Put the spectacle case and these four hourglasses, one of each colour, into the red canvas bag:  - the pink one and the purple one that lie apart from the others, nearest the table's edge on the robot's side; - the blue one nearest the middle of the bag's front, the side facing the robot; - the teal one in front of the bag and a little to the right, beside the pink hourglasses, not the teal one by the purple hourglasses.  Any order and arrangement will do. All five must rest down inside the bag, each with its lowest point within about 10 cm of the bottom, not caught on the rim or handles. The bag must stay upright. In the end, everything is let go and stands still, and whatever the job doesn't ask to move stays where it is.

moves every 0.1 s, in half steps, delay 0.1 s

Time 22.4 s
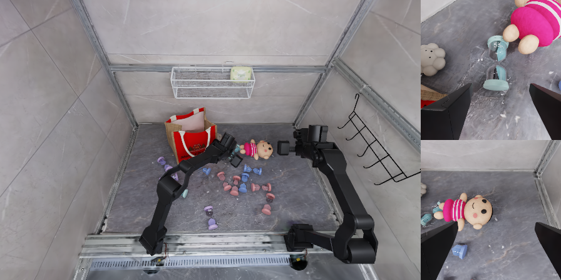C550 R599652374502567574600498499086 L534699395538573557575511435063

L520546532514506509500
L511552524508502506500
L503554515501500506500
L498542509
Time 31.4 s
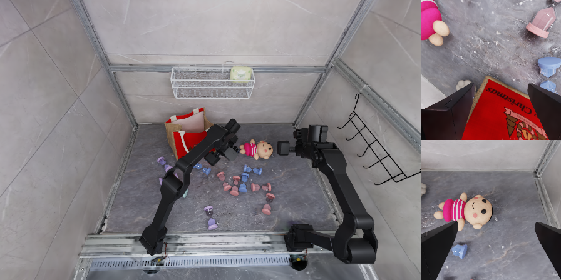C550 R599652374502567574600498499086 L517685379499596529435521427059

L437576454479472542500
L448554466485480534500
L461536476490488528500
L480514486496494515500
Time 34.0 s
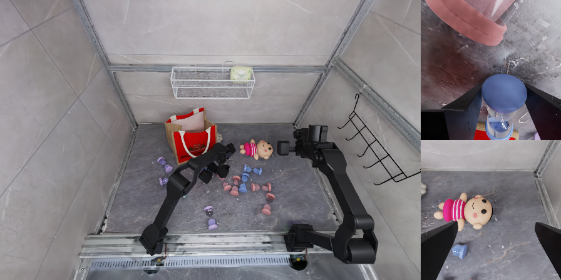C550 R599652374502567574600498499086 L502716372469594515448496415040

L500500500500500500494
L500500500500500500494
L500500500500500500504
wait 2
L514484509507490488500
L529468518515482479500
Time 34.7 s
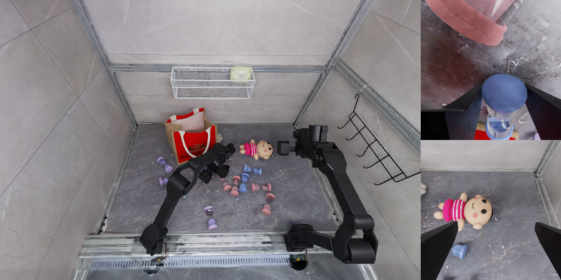C550 R599652374502567574600498499086 L502715372470594515449498414040

L553440530523472462500
L566422536526466449500
L576406536525464441500
L580400534522466438500
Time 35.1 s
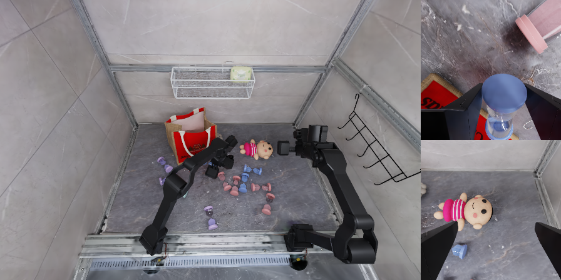C550 R599652374502567574600498499086 L515701379496596527474525407040

L575394535521472440500
L566390536520474441500
L555382534518478440500
L546378532517480441500
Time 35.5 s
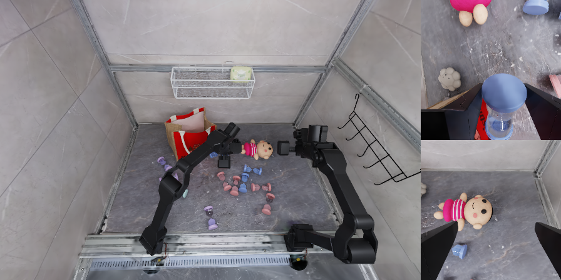C550 R599652374502567574600498499086 L529680387527587542507542410040

L534374531517482444500
L527372527516482446500
L514370527514484447500
L504368527515486450500
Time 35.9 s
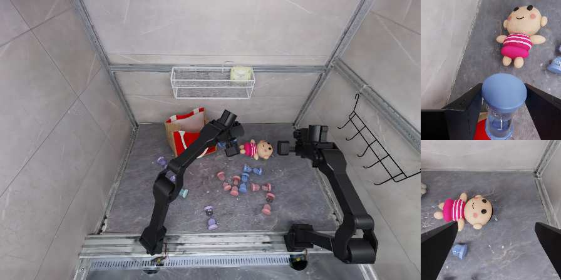C550 R599652374502567574600498499086 L535656393549567556535544417040

L479374535515482456500
L462382541516478459500
L433408554515474469500
L414430561515470476500
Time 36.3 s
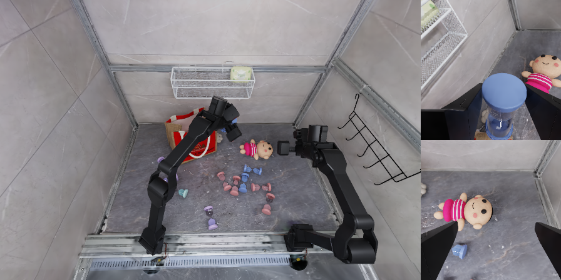C550 R599652374502567574600498499086 L528633402555545570559539429040

L397458566508466484500
L390476565504464488500
L394500558497464487500
L401514551494466488500
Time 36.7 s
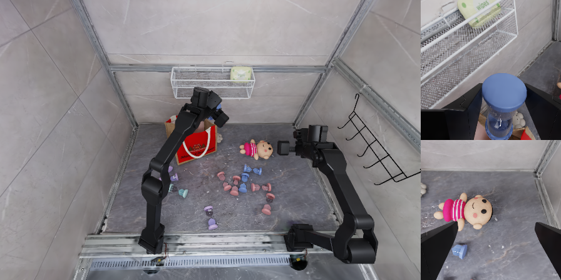C550 R599652374502567574600498499086 L506627416540537584578535447040

L428526537490474490500
L450528524489482491500
L478518511494492495500
L492508504
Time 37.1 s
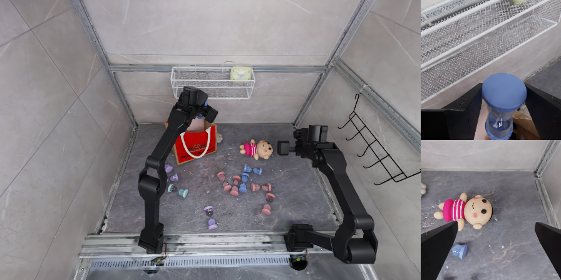C550 R599652374502567574600498499086 L495632422530540586587527458040

hold
hold
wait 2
L488512506494494498500
L474530513488488493500
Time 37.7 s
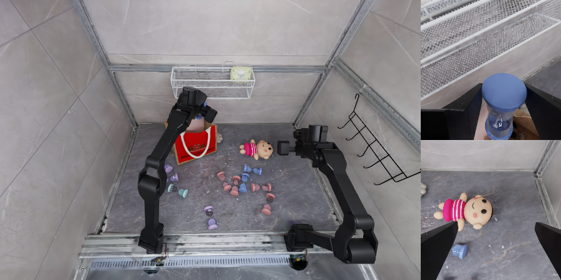C550 R599652374502567574600498499086 L495633421530541586586527458040

L460552514480484489500
L450570514476480485500
L447582508470476486500
L445588501467474486500
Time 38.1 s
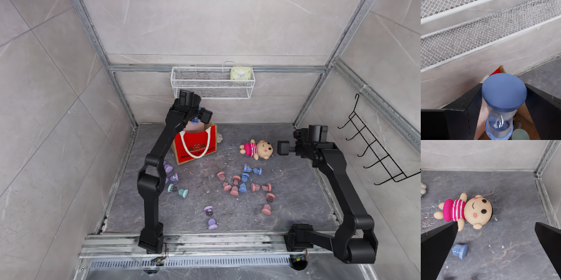C550 R599652374502567574600498499086 L485646424521553582594513467040

L447580495470476489500
L451574494474478491500
L462554493479484494500
L469538493484486495500
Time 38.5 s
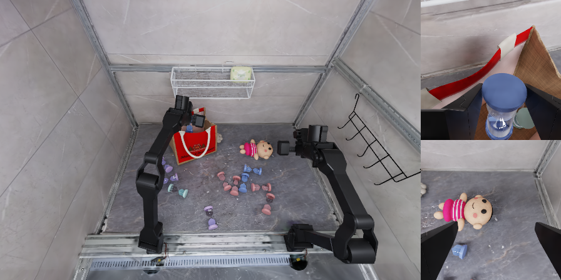C550 R599652374502567574600498499086 L475660422513566574598502481040

L485518496491492498520
L496506499497498500520
L500500500500500500512
hold
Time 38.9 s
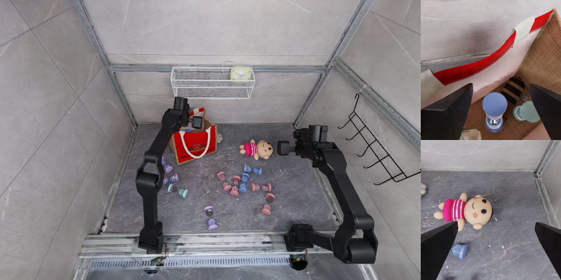C550 R599652374502567574600498499086 L474662421511569572599501484060

hold
hold
hold
hold
